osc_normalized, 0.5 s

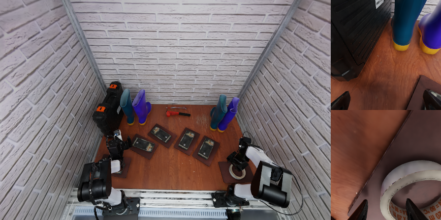R 180 -389 32, -2 1 -100, -87 -49 1, 51. L 388 349 86, 90 11 -42, 12 -99 1, 94. Camera -78 74 936, 64 -4 -77, -6 -100 1

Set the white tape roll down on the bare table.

[0.000, -0.001, -0.036, 0.008, -0.002, 0.010, 0.77, 0.000, 0.000, 0.000, 0.000, 0.000, 0.000, -1.00]
